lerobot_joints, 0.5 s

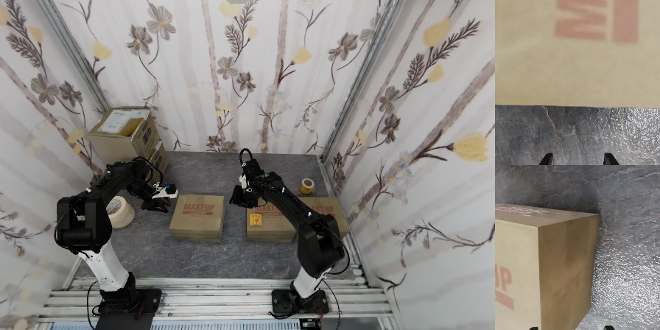R joints 27 97 81 -50 -24 33, 320 -60 162, 14 52 -84, 3 -85 -52, 39. L joints 4 107 84 -75 32 91, 319 237 116, -11 -52 -85, -99 -1 14, 31. Camera -111 -86 883, 67 -2 -75, 0 -100 3
{"right_j1.pos": 27.1, "right_j2.pos": 97.0, "right_j3.pos": 80.9, "right_j4.pos": -50.2, "right_j5.pos": -23.6, "right_j6.pos": 32.7, "right_grip.pos": 41, "left_j1.pos": 3.6, "left_j2.pos": 107.1, "left_j3.pos": 84.1, "left_j4.pos": -75.4, "left_j5.pos": 32.2, "left_j6.pos": 91.5, "left_grip.pos": 32}

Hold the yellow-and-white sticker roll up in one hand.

{"right_j1.pos": 19.0, "right_j2.pos": 85.2, "right_j3.pos": 78.3, "right_j4.pos": -48.1, "right_j5.pos": -27.7, "right_j6.pos": 28.2, "right_grip.pos": 42, "left_j1.pos": 9.4, "left_j2.pos": 100.1, "left_j3.pos": 78.7, "left_j4.pos": -75.9, "left_j5.pos": 41.1, "left_j6.pos": 98.4, "left_grip.pos": 32}
